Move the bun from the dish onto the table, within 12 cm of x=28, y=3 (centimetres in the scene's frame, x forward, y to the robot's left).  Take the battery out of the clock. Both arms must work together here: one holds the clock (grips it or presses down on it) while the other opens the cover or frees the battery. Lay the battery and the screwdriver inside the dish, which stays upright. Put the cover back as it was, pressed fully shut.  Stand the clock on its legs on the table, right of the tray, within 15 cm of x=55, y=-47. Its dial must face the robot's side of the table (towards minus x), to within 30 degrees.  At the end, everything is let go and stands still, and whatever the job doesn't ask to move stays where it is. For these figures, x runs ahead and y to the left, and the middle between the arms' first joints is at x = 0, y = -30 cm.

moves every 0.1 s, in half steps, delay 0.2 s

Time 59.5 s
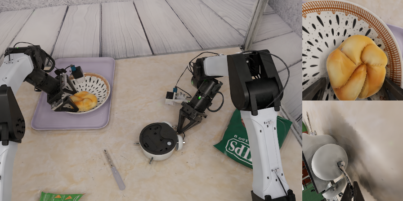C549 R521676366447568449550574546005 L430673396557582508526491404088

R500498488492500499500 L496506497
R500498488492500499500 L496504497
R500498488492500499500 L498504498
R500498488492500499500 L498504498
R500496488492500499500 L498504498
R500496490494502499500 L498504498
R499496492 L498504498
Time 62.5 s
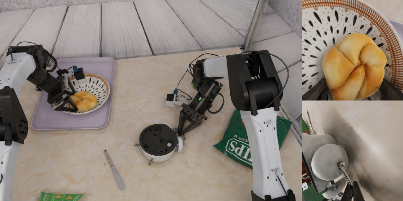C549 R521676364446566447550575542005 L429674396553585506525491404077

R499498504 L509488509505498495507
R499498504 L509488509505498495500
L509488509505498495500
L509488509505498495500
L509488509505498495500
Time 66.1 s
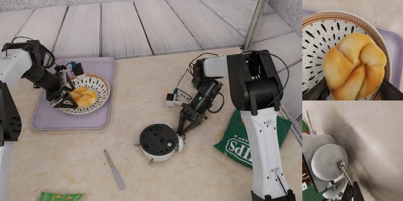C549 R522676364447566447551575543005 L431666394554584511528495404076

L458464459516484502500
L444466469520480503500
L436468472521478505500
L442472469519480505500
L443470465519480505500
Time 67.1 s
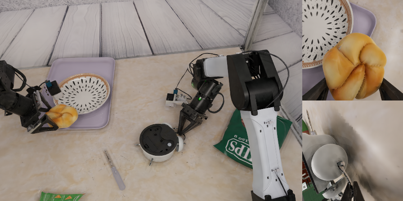C549 R522676364447566448551575543005 L418663368550584523546497411076

L444478457514482504500
L444478457515482506500
L449482453513484506500
L447482449513484506500
L445484449513486506500
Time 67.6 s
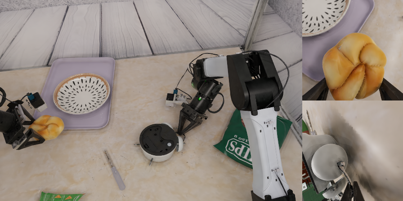C549 R521676364447566448551575543005 L410663356546584530557499418076

L449486451513486506500
L448490447513488506500
L450492446513488506500
L456492457513492506500
L465502464513496506500
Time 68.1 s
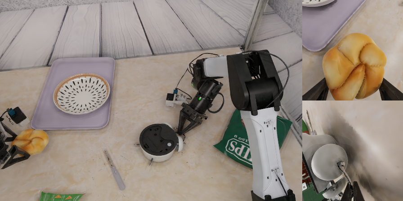C549 R521676364447566448551575543005 L402664344542584535565500424076

L472512471513500506500
L479510480512500504500
L482512487512502504500
L482510497514504504500
L485514496512502504500
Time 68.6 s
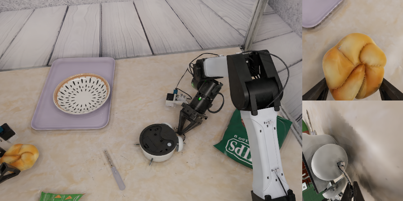C549 R521676364447566448551575543005 L396669333538584538570500429076

L488512496512502502500
L490512500510502502500
L491512505510502502500
L491512507508502499500
L493512507508502499500
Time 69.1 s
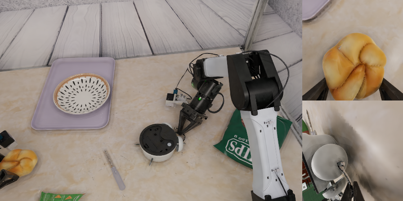C549 R521676364447566448551575543005 L394673331536584540570504428076

L493512509508502499500
L495508507508500499500
L495502507508500499500
L495498507508500499500
L494494509508500499500
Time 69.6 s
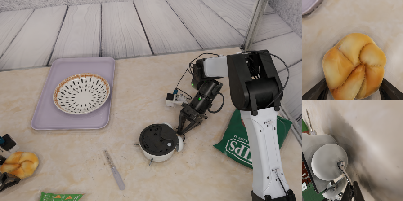C549 R521676364447566448551575543005 L394676331536584540569504428076

L495494507506500499500
L495494507506500499500
L495494505507500497500
L497494506507500497500
L497494506507500497500
L495494505506500499500
L497494506506500499500
L497494506507500497500
L497494506507500497500
L497494506507500497500
L497494506507500497500
L497494506506500499500
L497496506
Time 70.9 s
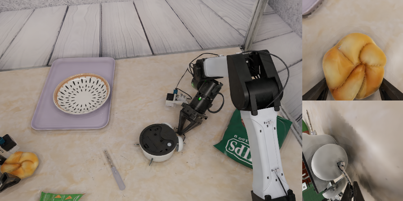C549 R521676364447566448551575543005 L394676331536584541569505428076

L497496504
L499498504
L500498502
hold
hold
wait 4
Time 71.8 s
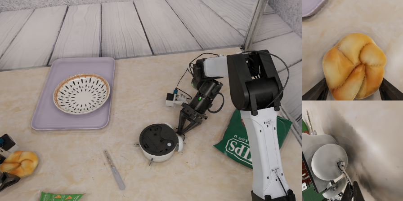C549 R521676364447566448551575543005 L393676332536583543569507428076

hold
hold
hold
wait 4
L500500500500500500514
L500500500500500500509
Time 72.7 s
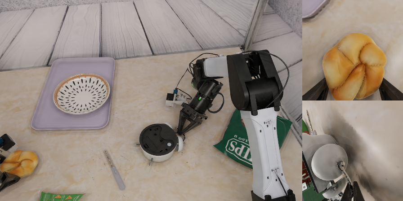C549 R521676364446566448551575543005 L393676332536582543569507428076

L500500500500500500505
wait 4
L495488495
L489474490
L489454490
L489434494
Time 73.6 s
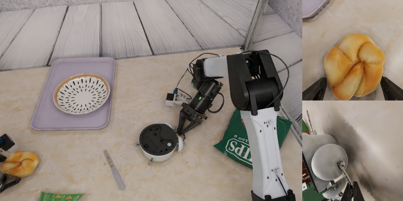C549 R521676364446566448551575543005 L393676331537582543570506428086

L491412503
L498402502
L516406499498502500500
L533412495494502499500
L563436496488502500495
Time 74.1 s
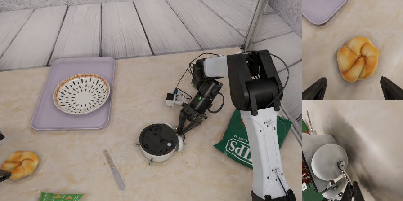C549 R521676364446566448551575543005 L390664331535582544570509429086

L583456497485500504495
L580472496483496507494
L574484493480492509494
L572492493478488511494
L572496493478488513494
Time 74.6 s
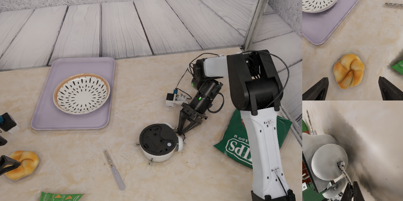C549 R521676364446566448551575543005 L404653333537584540565508424078

L572494495479486515494
L567492496481484515494
L563492500483484516494
L562488504487484518494
L563482510489484519494
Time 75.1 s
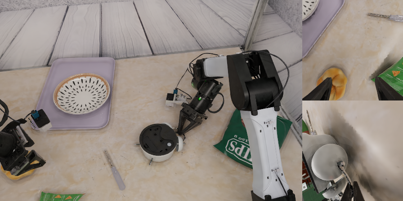C549 R521676364446566448551575543005 L422652332534590528563501422067

L562476516491484519494
L564476520491482519494
L564482518491482519494
L564484516491484519494
L564482516493484517494
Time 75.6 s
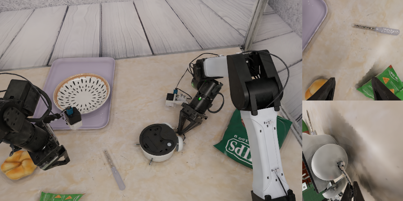C549 R521676364446566448551575543005 L438651331528594520562499421058

L568482519493484517494
L566482519495486517494
L568488521495486517494
L569492523497488518494
L561494522498488516494
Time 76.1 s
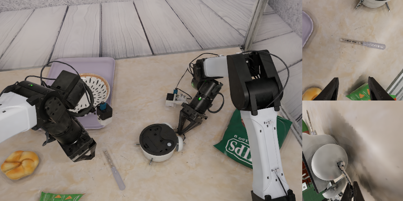C549 R521676364446566448551575543005 L454650333521597512562496422047

L563498524500490514494
L565500526500492514494
L561500526502492514494
L567500527502494514494
L569500525502494514494
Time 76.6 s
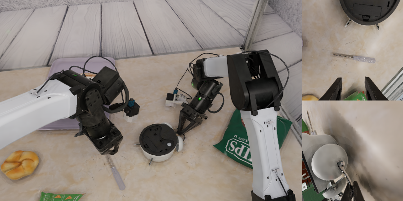C549 R521676364446566448551575543005 L471651336515599506563495423035

L563500524502494514494
L561504524502496514494
L550506518502494514494
L544504517502496514500
L528502513504496513500
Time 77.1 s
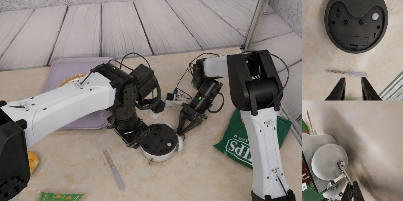C549 R521676364446566448551575543005 L487653341511599503563495422024

L520504513504496511500
L512508512504496511500
L514510516507496509500
L512510514507496509500
L510508512507496509500
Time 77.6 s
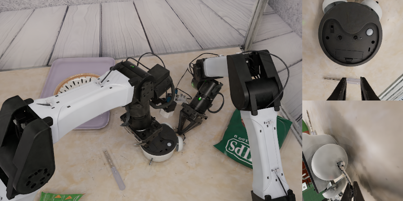C549 R521676364446566448551575543005 L493655343509600501563495423021

L512506514509498507500
L510508516509498507500
L510510516509498507500
L511508518509498507500
L510504516509498506500
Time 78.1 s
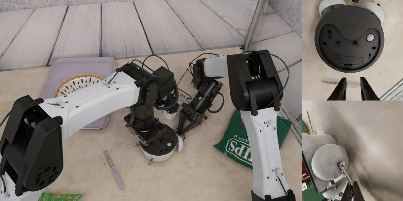C549 R521676364446566448551575543005 L495658344507600500564495423021

L508500513509498506500
L504496511509498506500
L504496511509498506500
L504496511509498506500
L504496511509498506500
L504496511509498506500
L503498509507498505500
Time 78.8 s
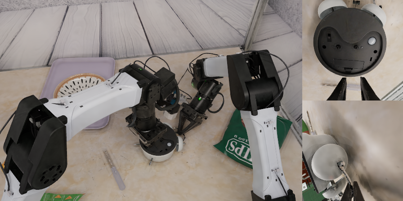C549 R521676364446566448551575543005 L496659345507600499564495423021

L501500504505498505500
L497502504
hold
hold
hold
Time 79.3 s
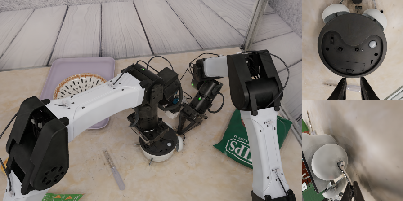C549 R521676364446566448551575543005 L496659346505600503564499423021

hold
L496506501498506502500
L494512501495512503500
L491516503493516503500
L490520500491520505500
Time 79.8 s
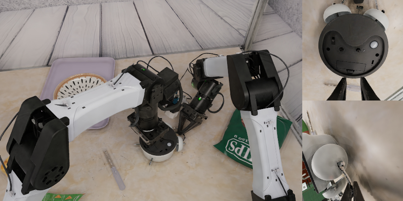C549 R521676364446566448551575543005 L496659346505600503564500423021

L490514498491518503500
L490510500494514501500
L490508500494512501500
L490506500496508499500
L492508501496506499500
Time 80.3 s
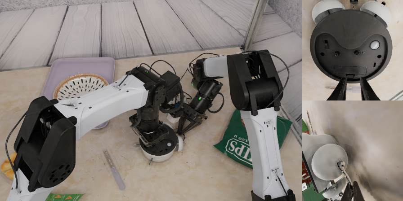C549 R521676364446566448551575543005 L496662346502600500557499418021

L492510501
L492512501
L492512501
L490512500
L490512498
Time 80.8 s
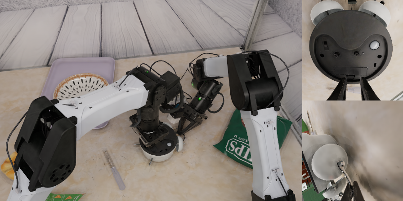C549 R521676364446566448551575543005 L496663346502600500555499417021

L490512498
L488512498
L490510498
L488510498
L490510498
L488510498
L490510498
L490510498
L490510498
L490510498
L488510498
L490510498
L490508498
L494506499
L494506497
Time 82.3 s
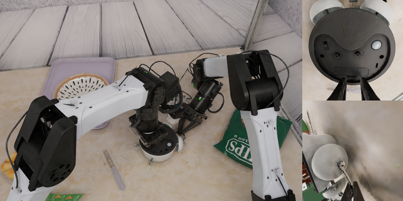C549 R521676364446566448551575543005 L496663346501600500555499417021

L494506497
L494506497
L494506497
L494506497
L496504497
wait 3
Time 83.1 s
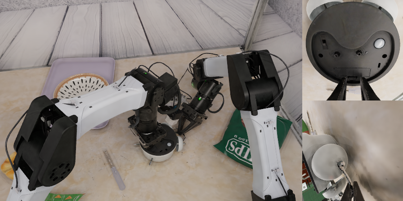C549 R521676364446566448551575543005 L495664346501600499555499416021

L500498500
L500500502
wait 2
L500504500
L500506500
L498510500
L496512499
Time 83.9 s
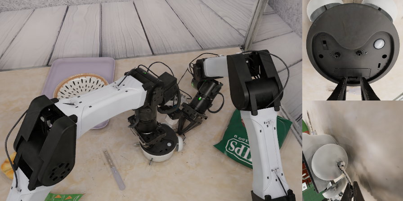C549 R521676364446566448551575543005 L495665346502600499555498416021

L498512500
L498510500
L498508500
L496508497
L496506497
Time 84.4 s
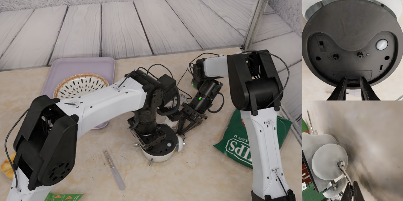C549 R521676364446566448550575543005 L494666346502600498555497416021

L496506497
L496506497
L496506497
L496506497
L496506497
L495510495
L491512494
L491512494500500502495
L493512495498500502495
L495512495498500502494
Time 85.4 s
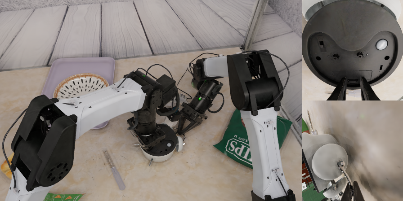C549 R521676364446566448550575543005 L494666346503600499555498416020

L495512493498500502494
L495512493498500502494
L493512493497500504495
L493512493497500504495
L493512493497500504495
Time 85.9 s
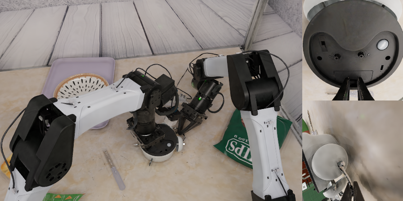C549 R521676364446566448550575543005 L494666346503600499555498416011

L493512493497500504495
L495512493497500504507
L495512493
L495512493
L498504498
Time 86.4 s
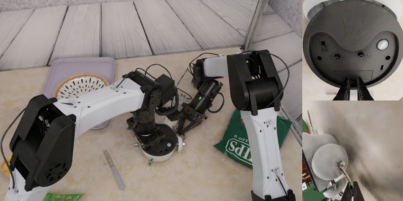C549 R521676364446566448550575543005 L494666346503600499555498416010

L502496500
L502490500
L502482500
L502476500
L502470500
L502466500
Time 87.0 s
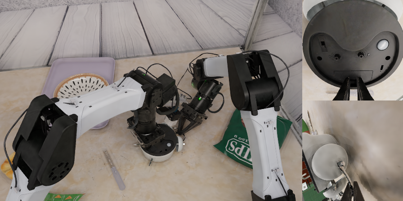C549 R521676364446566448551575543005 L494666346502600498554497416010

L502464500
L500464500
L498464498
L497464495
L497464495
